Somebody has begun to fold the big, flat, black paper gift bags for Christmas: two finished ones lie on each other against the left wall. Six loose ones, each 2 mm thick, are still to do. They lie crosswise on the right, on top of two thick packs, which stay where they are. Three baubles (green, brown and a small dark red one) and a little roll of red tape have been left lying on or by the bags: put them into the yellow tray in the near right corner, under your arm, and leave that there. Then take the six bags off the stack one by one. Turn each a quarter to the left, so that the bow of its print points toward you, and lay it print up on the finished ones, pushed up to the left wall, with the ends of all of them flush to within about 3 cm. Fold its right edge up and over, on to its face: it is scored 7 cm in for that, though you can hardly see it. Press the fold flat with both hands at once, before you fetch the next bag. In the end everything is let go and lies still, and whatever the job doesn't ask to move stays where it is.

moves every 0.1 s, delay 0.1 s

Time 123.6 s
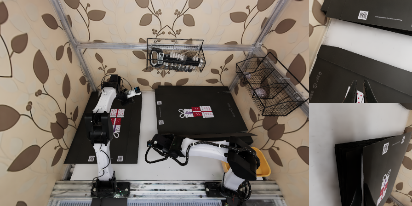C551 R523700345497573568495432573001 L469683403548581533532519407009

R507491496
R508493497
R508493498
R508493498
R508493498
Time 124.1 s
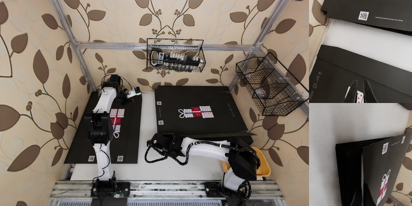C551 R523699344497574567495433574001 L469683403548581533532519407009

R506494498
R504497499
R503500500
R502501500
hold
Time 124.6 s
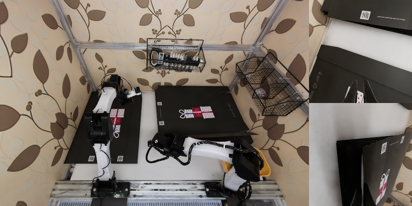C551 R524697343497575566494434575002 L469683403548581533532519407009

hold
R503494492
R506488483499501501499
R504483471499499502499
R500481461500498504499
R497485460500497504499
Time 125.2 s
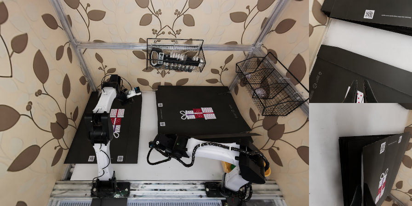C551 R526693339496575566494434575002 L469683403548581533532519407009

R496490459500497503499
R495493460500497503499
R493494457501496504499
R495496469501498504499
R494495470501497505499
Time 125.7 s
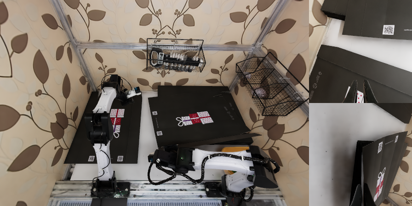C551 R524688321488576564486435575002 L469683403548581533532519407009

R493495468501496505499
R491494460501494505499
R491496467501495505499
R493496468501493505499
R493495467501491505499
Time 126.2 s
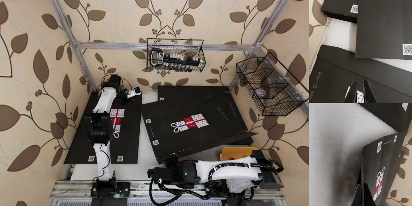C551 R521687308481576562477435573002 L469683403548581533532519407009

R492494461500488506499
R492497458500483505499
R493501460500481503499
R491503465500477502499
R488504468499474503499
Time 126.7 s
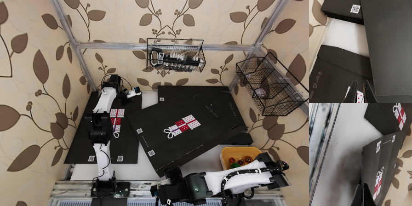C551 R521685294467575558464434566002 L469683403548581533532519407009

R487504474499473503499
R486504477499472503499
R485505484499472503499
R486506489499472503499
R486507497499472503499
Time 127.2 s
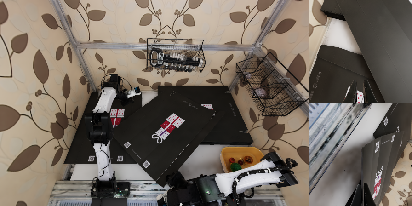C551 R521686287453576545444435551002 L469683403548581533532519407009

R485505503499472504499
R482504507500470506499
R480503507500467507499
R476502511500466508499
R472500513500465509499
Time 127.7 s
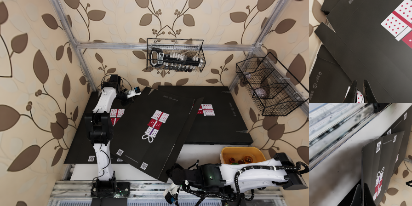C551 R521691295444577531430436533001 L469683403548581533532519407009

R470501517499469509499
R470504520499472508499
R472507519500476507499
R470504521500479507499
R466499524500480509499
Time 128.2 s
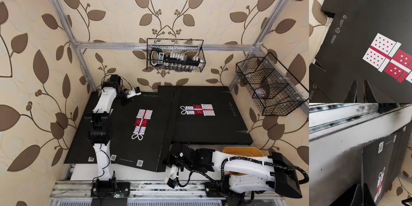C551 R517696308439578515424437516001 L469683403548581533532519407009

R462497528500481510499
R468496520500485510499
R466498518501486509499
R463501519500487509499
R464501517500489508499
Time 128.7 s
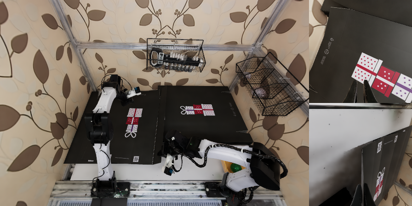C551 R509699319436577506424436507001 L469683403548581533532519407009

R463505514500490508499
R463507509500492507499
R466505505499493507499
R467506504499494506499
R470505502499495506499
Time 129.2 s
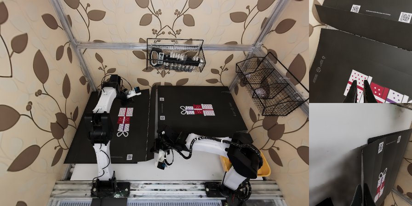C551 R500703326435576502424435501001 L469683403548581533532519407009

R469506502499496505499
R473505500499496505499
R474504497499496504499
R476503496499496504499
R477503495499497504499
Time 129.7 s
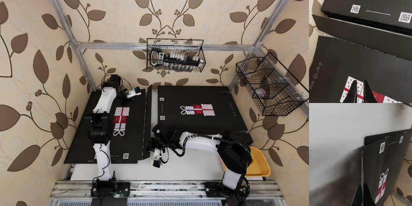C551 R494706328435576500424435500001 L469683403548581533532519407009

R479504495499497503499
R479504495499497503499
R481504496499498503499
R483503496499498503499
R486503496499499502499
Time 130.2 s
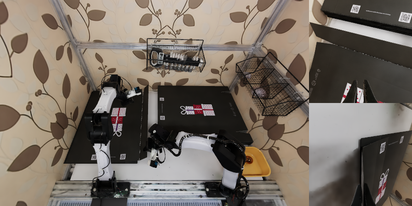C551 R490706328435576499424435498001 L469683403548581533532519407009

R486502496499499503499
R487503496499499503499
R488503496499499502515
R488503496499499502515
R488503496499499503512
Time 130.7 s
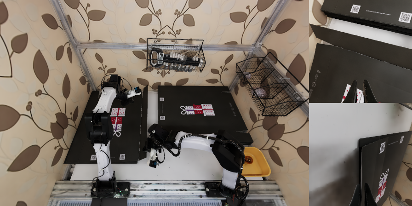C551 R489706328435576499424435498010 L469683403548581533532519407009

R491504496
R495503498
R497501499
R499501498
R500502497
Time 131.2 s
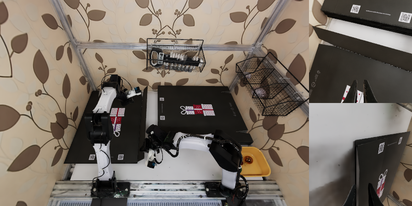C551 R486707327433575499425433497016 L469683403548581533532519407009

R501502498
R502503498
R502503498
R502503498
R503503499
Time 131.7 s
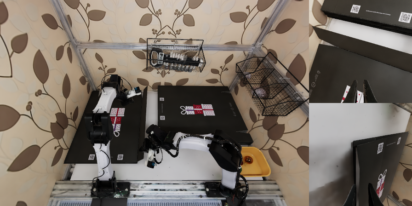C551 R485706327433574498426433498016 L469683403548581533532519407009

R502502499
R502502499
R502501500
R502501500
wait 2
R498498499499501498500 L500503502
R495496498499502496500 L500506504501500500500
R481493499499503495520 L500512505
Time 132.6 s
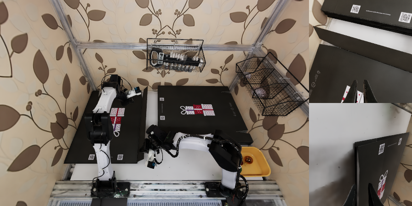C551 R486707326434575497425434498016 L469683403548581533532519407009

R468490501500503496520 L499517505
R462493504501505495525 L499524503
R465499505502506494515 L499527502
R470504505502506494510 L499524503
R474507504502505495500 L499519505501500500500
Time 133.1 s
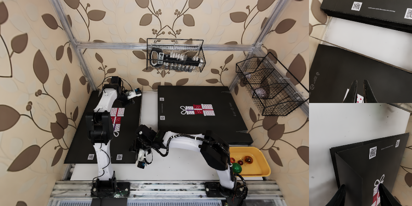C551 R473706326437577498423437500050 L469688405548581534532520407009

R481510504502505496500 L499527506
R485510504502504497500 L499538506
R491507504502503497500 L499536504
R492504505502503499500 L499540503
R493504505502502500500 L499541502500500500500
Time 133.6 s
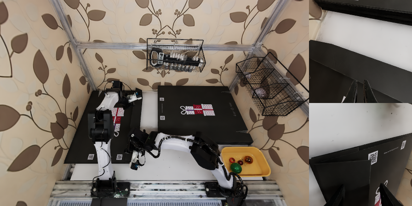C551 R467711325440580499420440502052 L469699406548581534532520407009

R493504504503502500500 L499541501
R493507504503502500500 L499545499499500501500
R493509504503502500500 L498546496498500501500
R500517502501502496500 L494541492496499503500
R507523500500502493500 L491534490494498505500
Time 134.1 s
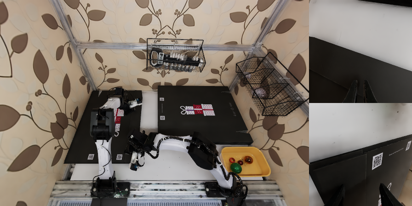C551 R466714325441581499419441503052 L469714406548581533532518407009

R513530499500502490500 L489527488493497506500
R513531499500502490500 L489523489494498506500
R517536497499502488500 L488527486492497506500
R519540496499502487500 L487530484491497507500
R521543496498502486500 L487532482490497507500
R523545495498503485500 L487534481490497508500
R525547495498503484500 L486536479489497508500
R527550494497503483500 L486537478488497509500
R528552493497502483500 L485539477488497509500
R530554492497502482500 L484541476487497509500
R531555492497502481500 L483542475487496510500
R531555492497503481500 L484541475487497510500
R531555492497502481500 L484541475487497510500
R531555492497502481500 L484541475487497510500
R531555492497502481500 L484541475487497510500
R531555492497502481500 L484541475487496510500
R531555492497502481500 L484541475487497510500
R531555492497502481500 L484541475487497510500
R531555492497502481500 L484541475486496510500
R522540494497501487500 L489529482490498506500
R514524495498501492500 L494517488494499503500
R510512497499500494500 L497507491495499502500
R506500499499500497500 L499498494497500501500
R507489502500503497500 L498488496498500501500
R508479505500506498500 L497478499499499501500
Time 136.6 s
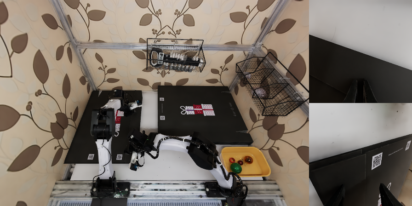C551 R466714325441581499419441503052 L469717405548582532532517407009

R518472508500513498500 L497477499
R528465511501519499500 L497478499
R535464512502524500500 L497480496
R536466514502527501500 L498476496
R535472515503528501505 L498470497501500501500
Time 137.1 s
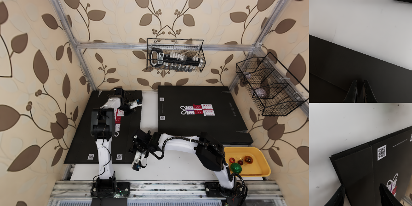C551 R475709325445584506418445517052 L469715404548583529532515406009

R534478516503529500505 L498465497
R534478517503530500500 L498459497
R534476518504530501500 L499457495
R536475517504530501500 L499455495
R537476515503530501500 L499454495
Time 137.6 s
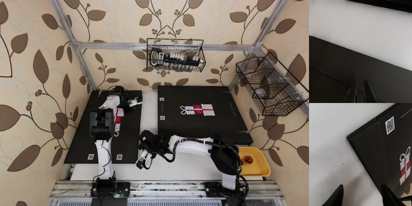C551 R489706328453585522426448542056 L469708404547583529532514406009

R537478515503530501500 L498453495
R538479514503529500500 L499453494502500500500
R539480514503529500505 L499455493
R539481514503529500505 L499457492502500500500
R539482515504529500500 L500460492
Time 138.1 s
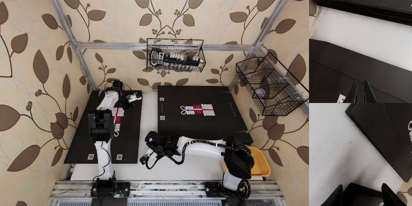C551 R502702331464586536442449563060 L469697405547583530532516407009

R538484516504529500500 L500461492503500500500
R537486518504529499500 L500464493
R537488520504529499500 L500466493
R536491524504529499500 L500468494503500499500
R535493525504529500500 L500471494503500499500
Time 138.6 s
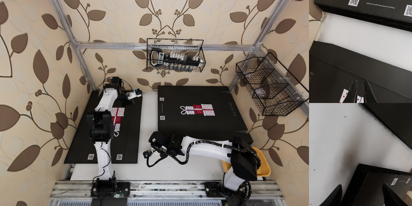C551 R513701334479587545463450578061 L469689404547583531532516407009

R526491520504521500500 L500475494
R522494519504519500505 L501477495
R519496518504517499505 L501478495503500499500
R518498519504517499500 L500478496503500499500
R516498518504515498500 L500478496503500499500
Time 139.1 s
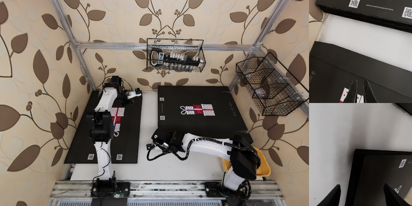C551 R521702340490587549482450585065 L469688404547583530532516407009

R513497517504513499500 L500478496504500499500
R511495516504511499500 L501481496503500499500
R509493516505510499500 L501487497
R508493516505509499500 L501497498
R508493516505509499500 L501504499
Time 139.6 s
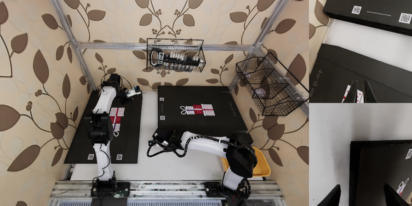C551 R525704343497587549492451587065 L469682403547581534532520407009

R507493516504508499500 L501505500
R505492514504506499500 L501504501
R504491511505505499500 L500504501
R503490509505503499500 L500504501
R503490509505503499500 L500504501
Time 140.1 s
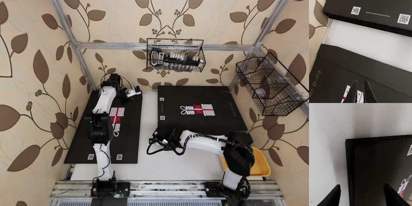C551 R526705345500587549497451587065 L469681402548581533532519407009

R502490509504502499500 L500504501
R502490509504502499500 L500505501
R502491508504502500500 L500504501
R502494506503502500500 L500504501
R502497503 L500504501
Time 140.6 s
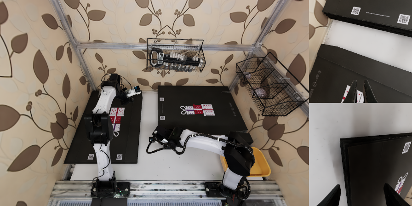C551 R527703346501586551498449586065 L469681403548581533532519407009

R501498501 L500504501
L500503500
hold
hold
hold
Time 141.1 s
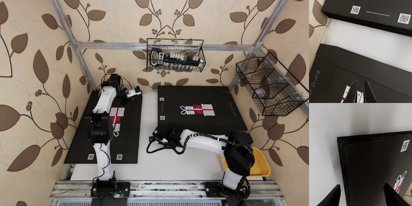C551 R527703347502585552499448585065 L469682403548581533532518407009

hold
R498507500495499501500
R496515501491499502500
R496523502489499502500
R495531502489498501500
R497534498491497500500
R496532496494497500500
R495524498499498501500
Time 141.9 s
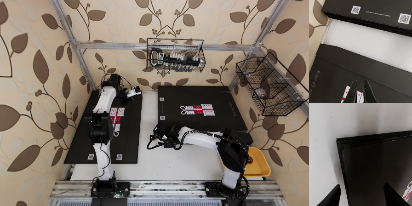C551 R528709349502589545502455589065 L469682403548581533532518407009

R496520500502499501500
R496514494508498500486
R498510488513497499486
R500508479516496498479
R501507471514494498486
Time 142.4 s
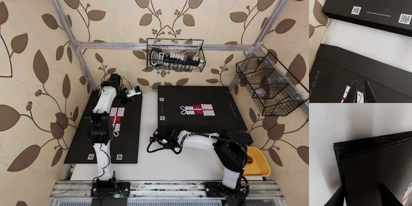C551 R528713349502584554502446584049 L469682403548581533532519407009

R501506471510494498477
R501505474507494498484
R502503483502495498480
R504505488499496496488
R504498494496497496487
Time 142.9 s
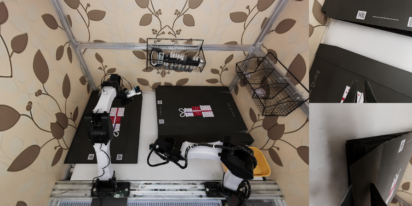C551 R527709343499573569497431573020 L469683403548581533532518407009

R505497496494497495492
R504490498494497496486
R503488498493497497490
R503491494492497497500
R502494492492497497500
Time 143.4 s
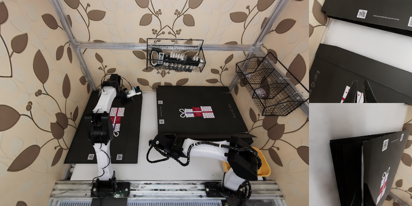C551 R526701346499571570497430571001 L469683403548581533532518407009

R499490493495497498500
R497488494497497499500
R498491494498497499499
R499494495499497499499
R500496496
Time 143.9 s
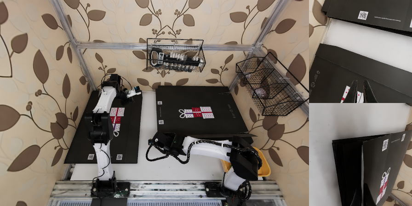C551 R525699345499574567497433574001 L469683403548581533532518407009

R501496496
R500496496
R500497496
R500497498
R500498498
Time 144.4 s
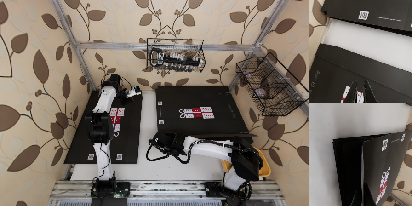C551 R526698345498575567497433575001 L469683403548581533532518407009

hold
hold
hold
hold
hold
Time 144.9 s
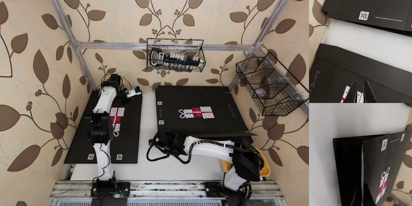C551 R526697345498575566496434575002 L469683403548581533532518407009

hold
R502494491
R505488483498501501499
R504481472499499502499
R503478466499499504499
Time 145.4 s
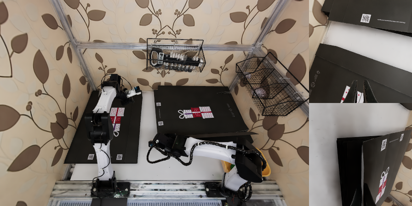C551 R526695341496575566494434575001 L469683403548581533532518407009

R501481466499499504499
R499486464500499504499
R497490463500499504499
R494491461500498505499
R497494474501500505499
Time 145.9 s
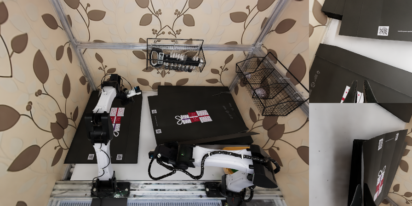C551 R524688325489576564486435575001 L469683403548581533532518407009

R496493475501500505499
R495494473501498505499
R493493464501495505499
R494494473501497505499
R496494473501496505499
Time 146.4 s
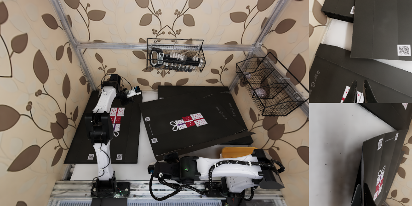C551 R521686310480576562479435573002 L469683403548581533532518407009

R496495471500494504499
R495494464500490504499
R495496462500486504499
R497499464500484503499
R497503471500481502499
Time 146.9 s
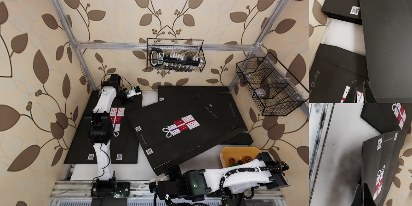C551 R520683296468575558467434568002 L469683403548581533532518407009

R494504475500478502499
R490505481499476502499
R488504482499474502499
R486504488499473503499
R486505493499473503499
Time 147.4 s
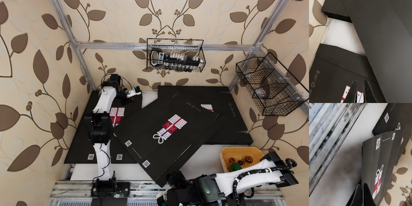C551 R521685288455576547447435554002 L469683403548581533532518407009

R486505501500473504499
R485505508500474504499
R484504512500472505499
R481503513500469506499
R478502517500468507499
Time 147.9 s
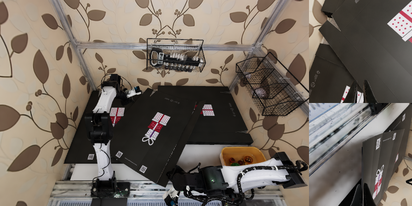C551 R521688292445577533432436535002 L469683403548581533532518407009

R476502519500467508499
R474503523500471508499
R474507526500475507499
R475508524499479506499
R474506527499481506499
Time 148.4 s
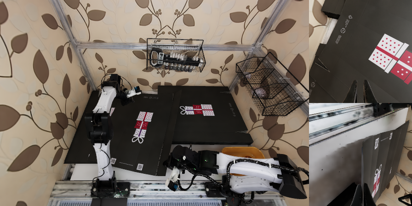C551 R517692305437576516426435516001 L469683403548581533532518407009

R470501530499483508499
R467498534500484509499
R472496525500487508499
R471499524499488508499
R468502525499489507499
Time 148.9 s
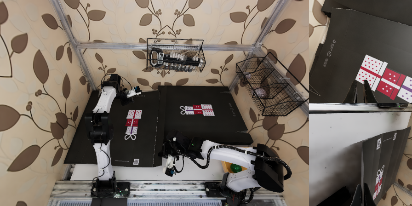C551 R511696318436576506424435506001 L469683403548581533532518407009

R469504525499491507499
R466507522499493506499
R465508516499494506499
R470505512499495506499
R472507510498497505499
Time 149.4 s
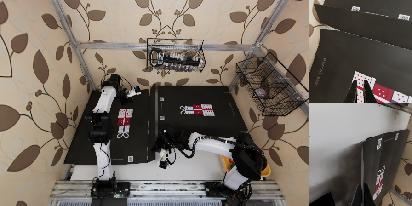C551 R501700326434575500425434499002 L469683403548581533532518407009

R474506508498498504499
R472507508498498504499
R476507505498498503499
R479506503498498503499
R481505502498499502499
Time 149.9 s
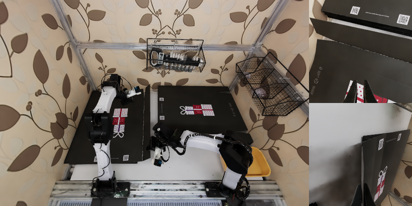C551 R494703328434575499425434497002 L469683403548581533532518407009

R482505501
R483505501
R484506501498500501499
R486507502
R488506503
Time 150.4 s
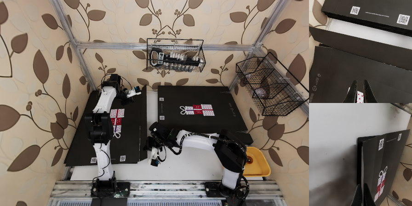C551 R490704328434575498425434496002 L469683403548581533532518407009

R489505502
R490504502
R490503501
R490504501498500502515
R490503501498500502515
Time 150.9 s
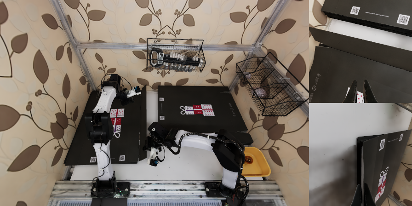C551 R489704328435576498424435496003 L469683403548581533532518407009

R491504501498500502512
R493506502498501502500
R495506501497501501500
R496503500
R498500500
